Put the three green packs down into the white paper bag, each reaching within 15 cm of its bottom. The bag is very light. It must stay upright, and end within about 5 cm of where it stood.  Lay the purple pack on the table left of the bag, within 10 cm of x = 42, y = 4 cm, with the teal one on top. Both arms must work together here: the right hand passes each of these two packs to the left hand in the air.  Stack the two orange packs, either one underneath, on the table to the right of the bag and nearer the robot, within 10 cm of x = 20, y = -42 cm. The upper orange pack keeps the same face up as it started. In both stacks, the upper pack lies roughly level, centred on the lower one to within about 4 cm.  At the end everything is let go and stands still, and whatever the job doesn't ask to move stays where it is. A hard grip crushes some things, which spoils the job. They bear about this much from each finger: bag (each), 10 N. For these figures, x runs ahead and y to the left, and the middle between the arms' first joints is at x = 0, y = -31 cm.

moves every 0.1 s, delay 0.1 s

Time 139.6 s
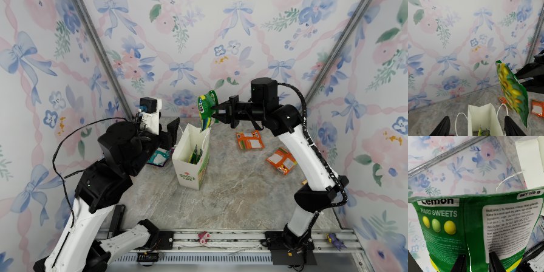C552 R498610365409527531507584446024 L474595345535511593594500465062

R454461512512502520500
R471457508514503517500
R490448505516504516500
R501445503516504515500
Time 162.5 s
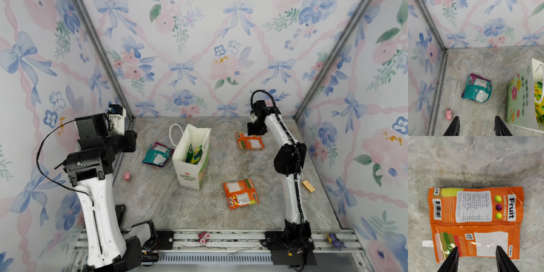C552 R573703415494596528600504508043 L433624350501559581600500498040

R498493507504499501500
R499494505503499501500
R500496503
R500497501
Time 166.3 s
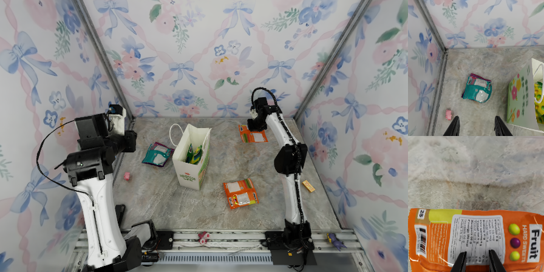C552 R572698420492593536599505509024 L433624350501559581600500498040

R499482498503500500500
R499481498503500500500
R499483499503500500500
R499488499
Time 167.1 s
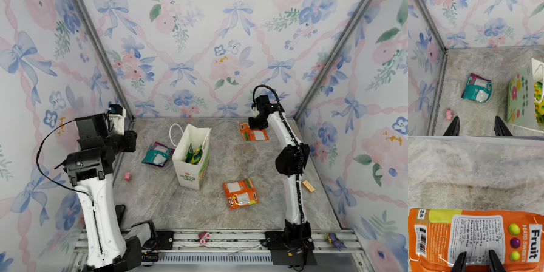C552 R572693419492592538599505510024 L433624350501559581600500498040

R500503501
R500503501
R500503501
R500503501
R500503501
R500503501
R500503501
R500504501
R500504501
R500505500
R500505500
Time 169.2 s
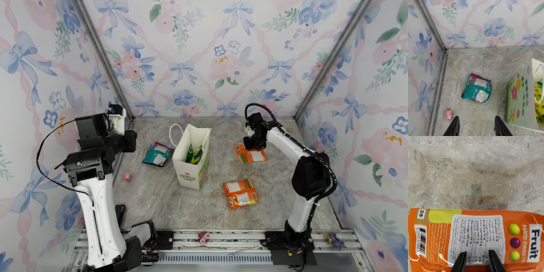C552 R560695381493596527598502517024 L433624350501559581600500498040

R481498421497501499500
R482496420497501499500
R484497418496502499500
R488504420495503498500
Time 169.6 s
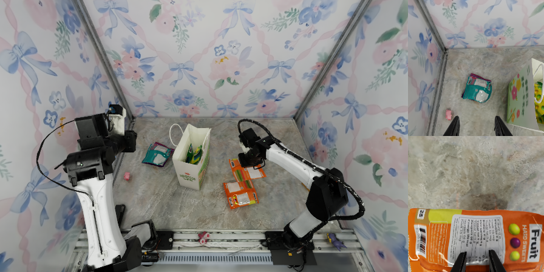C552 R551694356493597524598502522024 L433624350501559581600500498040

R491512423494503497500
R500523448495505497500
R506531470496506497500
R509531490499507498500
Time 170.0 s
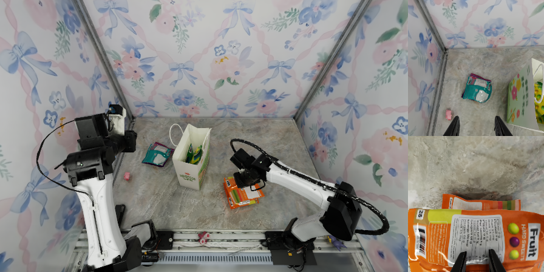C552 R545697334493598519597502525024 L433624350501559581600500498040

R507528498501505499500
R504522501502504500500
R504518502
R504513501
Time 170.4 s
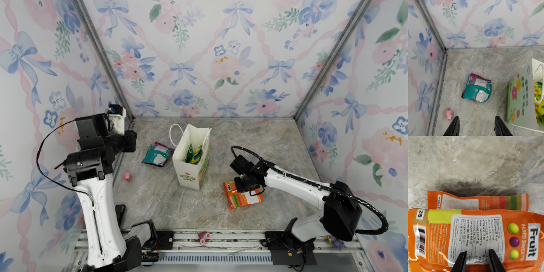C552 R546705332494598520598502521024 L433624350501559581600500498040

R505510500
R506509498
R508509497498501497500
R509509496498501497500
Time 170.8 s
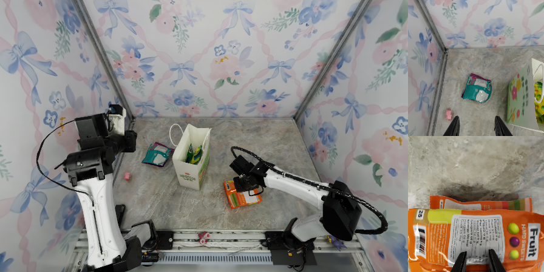C552 R546705333493597521598503521024 L433624350501559581600500498040

R508508496498501497500
R505505497
R503503498
R503502498
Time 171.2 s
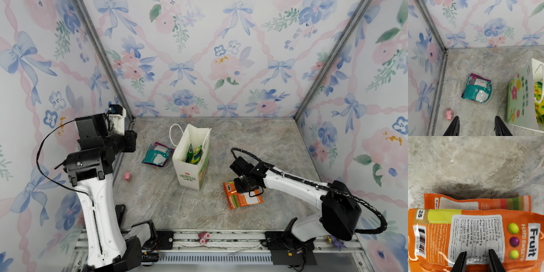C552 R547707333495598520598501520024 L433624350501559581600500498040

R503502498
R503502498
R502502498
R502501498
R502501499
R501501499
hold
R501499500500500500520
R500497500500500500520
R500483500500500500511
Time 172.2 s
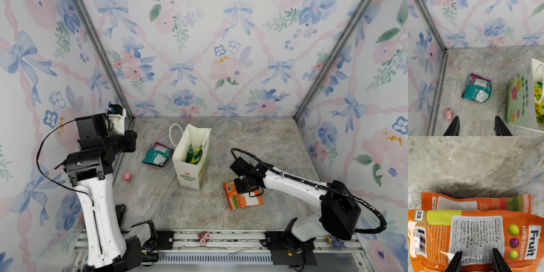C552 R547707332495598520598501520038 L433624350501559581600500498040

R500469500
R503445499501501501500
R507427497503502501500
R515423493507504502500
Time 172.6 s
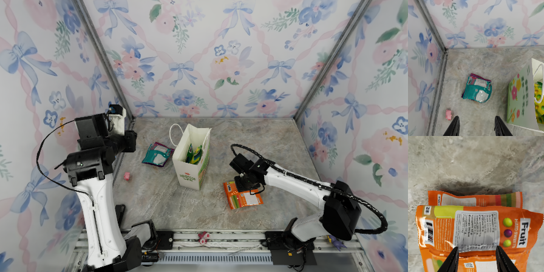C552 R547700333496598519598500520043 L433624350501559581600500498040

R523427488509506501500
R525446485507505500500
R522460487506505499500
R512475492504503499500
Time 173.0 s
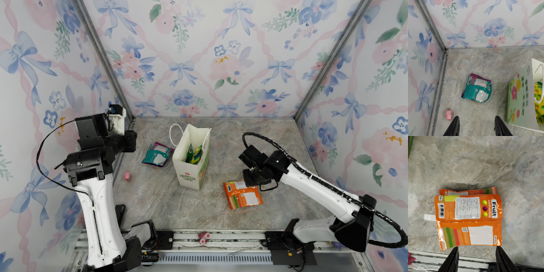C552 R553680330497596526599500514043 L433624350501559581600500498040

R505483496503501500500
R500487499503500502500
R498487501504499503500
R497487502504499503500
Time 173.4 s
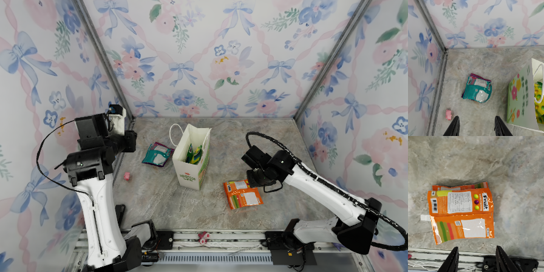C552 R556678329500597526599496512043 L433624350501559581600500498040

R496487502504499504500
R496488502504499504500
R497492501503499503500
R498496501
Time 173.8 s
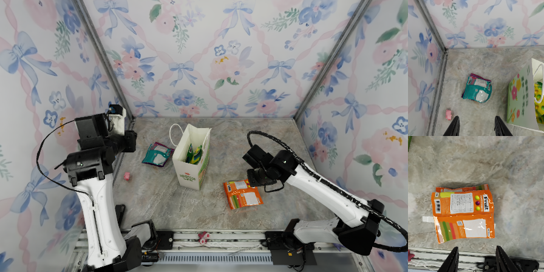C552 R555676329498596529599498512043 L433624350501559581600500498040

R498499501
hold
hold
hold
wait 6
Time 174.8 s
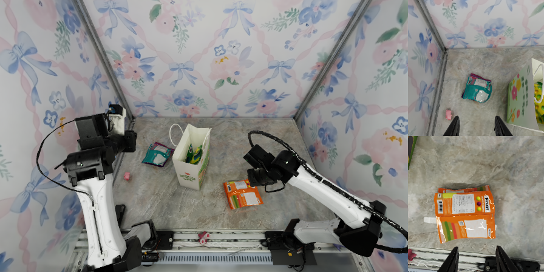C552 R555675329497595530599499513043 L433624350501559581600500498040

hold
hold
hold
hold
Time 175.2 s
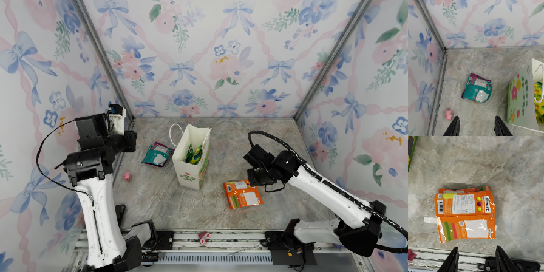C552 R555675329497595530599499513043 L433624350501559581600500498040

hold
hold
hold
hold
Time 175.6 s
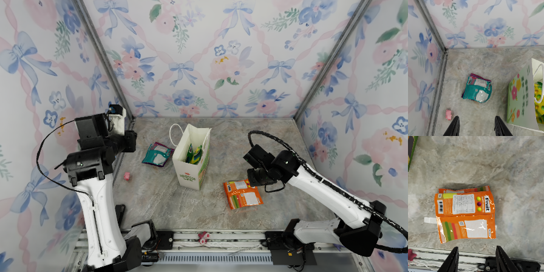C552 R555675329497595530599499513043 L433624350501559581600500498040

done
